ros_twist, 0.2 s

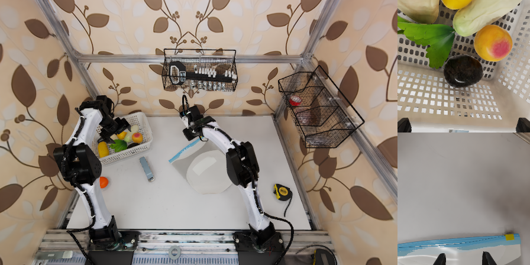R 497 0 120, 47 33 -82, 61 -79 3, 31. L 445 345 166, 19 -9 -98, 65 -73 20, 89. Camera -114 -57 882, 63 1 -78, 0 -100 -1

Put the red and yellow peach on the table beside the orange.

right_twist: {linear: {x: 0.074, y: -0.095, z: -0.007}, angular: {x: -0.02, y: 0.05, z: 0.12}}
right_gripper: {position: 0.030}
left_twist: {linear: {x: 0.106, y: -0.047, z: -0.067}, angular: {x: 0.08, y: -0.03, z: -0.10}}
left_gripper: {position: 0.090}
